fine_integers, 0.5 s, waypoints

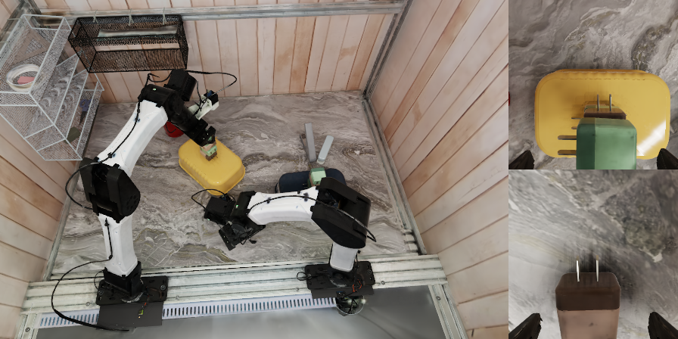R 142 -22 31, 16 6 -99, 50 -87 3, 81. L 427 86 190, 28 -29 -92, -73 -69 -1, 92. Camera -188 -47 948, 52 -3 -85, -7 -100 -1
14202,-2218,3086,-30106,-8035,-2590,8118,42661,8579,18974,26919,-11644,5635,9199

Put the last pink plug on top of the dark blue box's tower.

14654,-1599,1992,-29741,-8020,-2869,8234,38637,10763,24685,26762,-11666,6082,9314
